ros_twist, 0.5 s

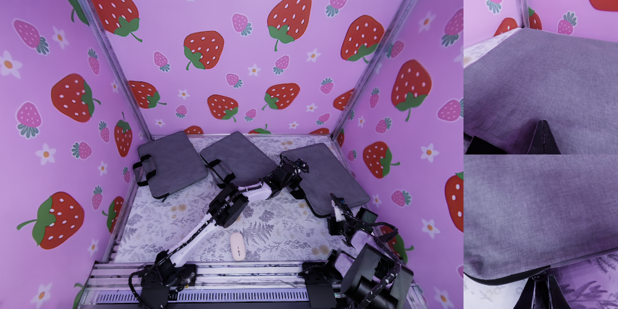R 205 -379 14, 63 3 -78, 4 -100 -1, 14. L 431 -275 51, 55 -75 -37, -80 -59 0, 0. Camera -123 63 879, 64 0 -77, -1 -100 -1

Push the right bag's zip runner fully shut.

right_twist: {linear: {x: 0.000, y: 0.000, z: 0.001}, angular: {x: 0.00, y: 0.00, z: 0.00}}
right_gripper: {position: 0.014}
left_twist: {linear: {x: 0.000, y: 0.000, z: 0.000}, angular: {x: 0.00, y: 0.00, z: 0.00}}
left_gripper: {position: 0.000}
